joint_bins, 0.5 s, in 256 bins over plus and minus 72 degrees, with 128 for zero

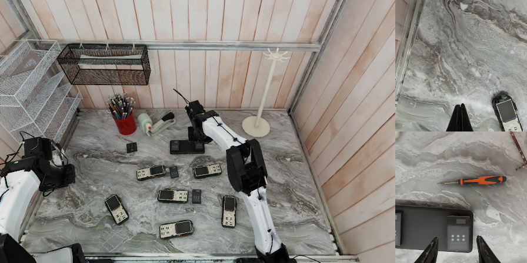R joints 26 136 118 -50 8 20, 506 -87 63, 39 5 -92, 8 -100 -2, 48. L joints 16 70 56 -54 0 -1, 262 384 140, 35 11 -93, 29 -96 0, 0. Camera -120 -73 870, 64 -1 -77, -1 -100 0

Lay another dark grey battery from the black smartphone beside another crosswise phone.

128 131 131 126 131 131 131 128 128 128 128 128 128 0
